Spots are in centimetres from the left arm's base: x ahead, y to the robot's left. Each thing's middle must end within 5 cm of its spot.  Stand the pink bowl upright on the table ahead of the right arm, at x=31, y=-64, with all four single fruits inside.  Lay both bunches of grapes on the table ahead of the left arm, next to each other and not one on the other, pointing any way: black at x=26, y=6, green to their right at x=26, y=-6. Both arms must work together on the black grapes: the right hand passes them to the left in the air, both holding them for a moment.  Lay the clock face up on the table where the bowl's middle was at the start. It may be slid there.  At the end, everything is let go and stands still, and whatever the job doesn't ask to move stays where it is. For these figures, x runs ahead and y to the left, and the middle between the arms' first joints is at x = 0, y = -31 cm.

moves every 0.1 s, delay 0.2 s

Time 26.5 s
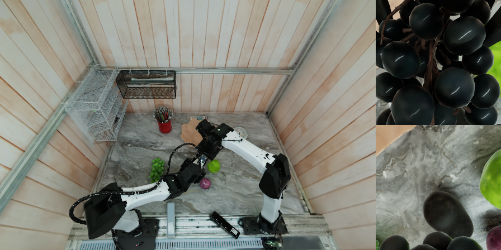C551 R523691351484598513579521442058 L513694341536554577578528444055

R495499504 L507494498501502496460
R495499504501501503490 L506493499501500495460
R495499504501501503490 L505493500501499494460
R495499504502501503490 L505493500501499494460
R495499504502501503490 L504494500501499494490
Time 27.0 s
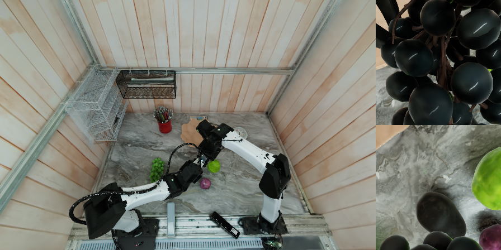C551 R524691351484598512579520442058 L513694340536554576576530443047

R495499504502501503490 L504493500500499495490
R495498505502501502490 L504493501500499495490
R495498505502501502490 L504493501500499495490
R495498505502501502490 L504493501500499495490
R496498505502501502490 L504493501500499495490
R496498505 L504493501500499495490
R496498505502501502490 L504493501500499495490
R495498505 L504493501500499495490
R495498504502501502536 L504493501500499495490
R496498505502501502536 L504493501500499496490
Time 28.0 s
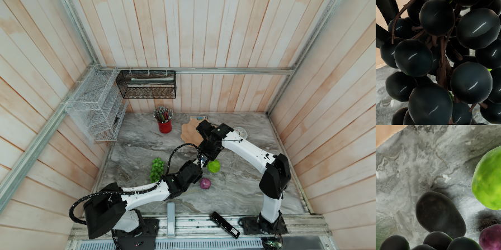C551 R524692351484598512579520442058 L514695340537554576576529442047

R497498504501501501530 L503494501
R509503493497498495500 L495505499502503509490
R511505489495497494500 L494508498502504512490
R511506488495496494500 L494509498502504513490
R511506487495497494500 L494509498502504513490
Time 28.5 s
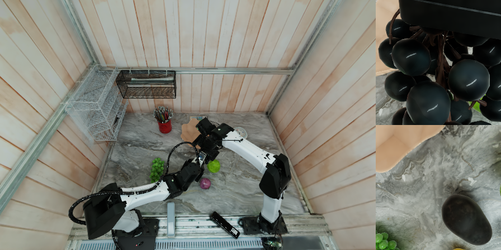C551 R520689355477596519574529440093 L516691341541548577583516446045

R515498491495497494500 L489511492502504513490
R519489495495498495500 L485512486501503511490
R522480501496498496500 L479515481500502510490
R525476505497499496500 L474522476499501511490
R529477509498500495500 L471530473497500512490
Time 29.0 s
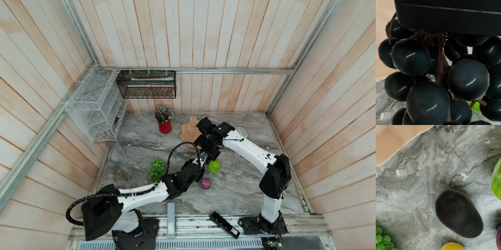C551 R521686353477596515577527442093 L516687339544545578581518444045

R530480509497500494500 L470534473497500513490
R522496503498501495487 L457536483495495513490
R516512498497503496487 L445536492493490512490
R513524494498505496493 L437533499492487511490
R511519497501507499500 L434532503492485510490
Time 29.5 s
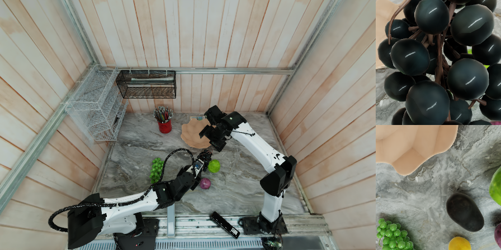C551 R527676359477595519575530441081 L510687329546545576579517441045

R509510501505509502500 L434535502491485510490
R508506505508510503500 L436539499489486510490
R508507506508510503500 L437540497488487510490
R508510507507510502500 L438539496487488510490
R508511508507511502500 L439540495487488510490
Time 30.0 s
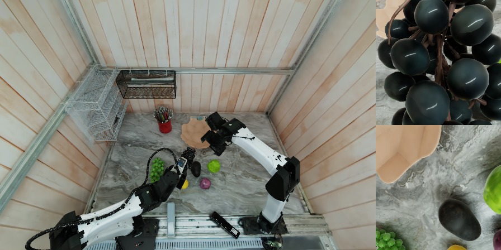C551 R528682358475594523570534437081 L491687332535546581589511455045

R508511508507511502500 L441540494486489510490
R508511507507511502500 L442542492485490510490
R508509507508511502500 L444542491484491509490
R508509507508511502500 L446542490484492509490
R508509507508511502500 L449543489483493508490
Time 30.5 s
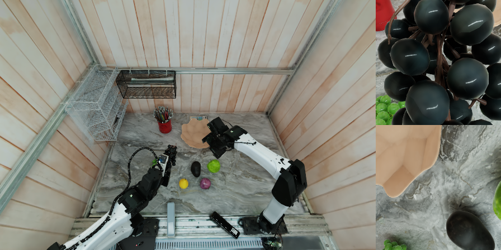C551 R529687359473591531561541433081 L470687334523549584596505471045

R508509508508511503500 L451543488483494508490
R508510508508511503500 L453541487483495506490
R507510507508511503500 L455540487483496505490
R507509508508512503500 L458539487482496503490
R506509507509511502500 L462537488483497501490
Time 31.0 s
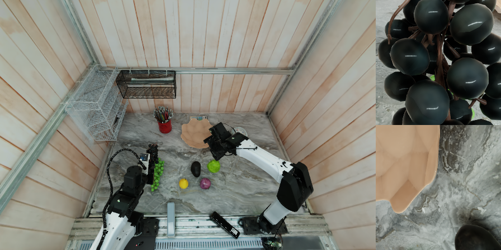C551 R530692361472587540551549430081 L448689334508554584599504489045

R506508507509511502500 L464535489484498500490
R506509506509511503500 L466535490486498499490
R506508507509511503500 L467534492488498498490
R506508507509511503500 L473539493490500498490
R505507507509511503500 L477544495492500498490
